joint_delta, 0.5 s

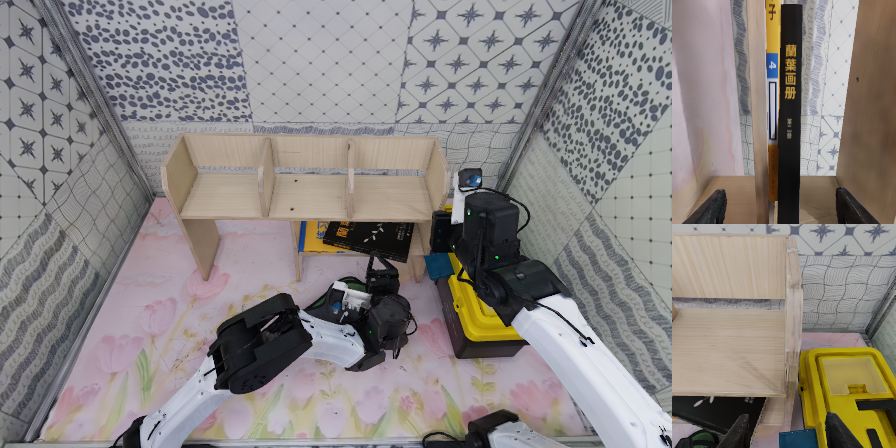R joints 16 60 60 -23 17 6, 353 -249 316, 92 -2 -38, -1 -100 2, 43. L joints -67 138 86 56 -73 -86, 366 -122 135, 99 12 -2, 2 0 100, 66. Camera -117 -17 799, 68 -2 -73, -2 -100 1

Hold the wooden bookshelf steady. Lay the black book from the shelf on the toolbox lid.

R500502502515504502501 L498506502498498502499
